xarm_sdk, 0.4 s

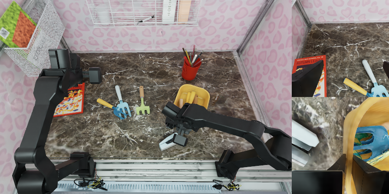R 188 -143 57, 28 -12 -95, 88 -37 31, 4. L 347 300 272, 76 0 -65, -1 -100 -2, 85. Camera -105 23 813, 52 2 -86, 0 -100 -2
right.set_servo_cartesian([187.7, -142.6, 56.8, 162.1, 0.0, 67.1])
right.set_gripper_position(37)
left.set_servo_cartesian([346.6, 299.8, 272.1, -178.6, -49.1, -1.8])
left.set_gripper_position(844)

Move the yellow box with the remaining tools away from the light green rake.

right.set_servo_cartesian([189.7, -162.9, 78.8, 157.9, 0.1, 68.0])
right.set_gripper_position(0)
left.set_servo_cartesian([346.7, 299.8, 272.3, -178.6, -49.2, -1.8])
